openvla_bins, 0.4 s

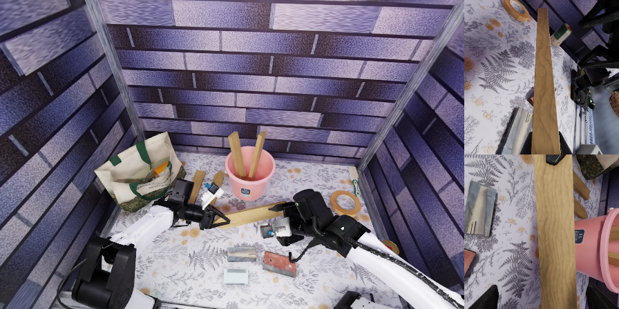R 138 220 729, -53 17 83, -13 -99 11, 75. L -22 228 770, 93 28 23, 21 9 -97, 18. Camera 885, 1 -70 -71

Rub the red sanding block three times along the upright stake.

140 170 142 81 149 149 225 102 152 153 187 122 142 0
